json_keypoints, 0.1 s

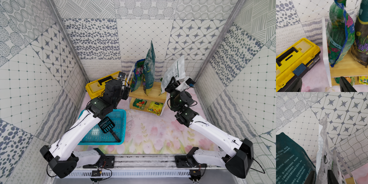R 367 -167 411, 98 -13 14, -3 -84 -54, 18. L 341 143 377, 91 -16 -39, -23 -96 -14, 59. Camera -114 62 878, 63 -2 -77, -1 -100 2
{"right": {"points": [249.2, -151.5, 393.4, 367.6, -151.0, 420.9, 366.4, -182.7, 400.5]}, "left": {"points": [231.8, 161.8, 423.5, 331.8, 105.0, 371.3, 349.8, 181.1, 382.6]}}

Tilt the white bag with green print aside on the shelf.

{"right": {"points": [248.0, -152.1, 393.1, 366.0, -157.6, 416.4, 365.7, -174.4, 405.5]}, "left": {"points": [229.9, 138.1, 445.5, 336.9, 78.7, 413.6, 352.6, 156.7, 421.1]}}
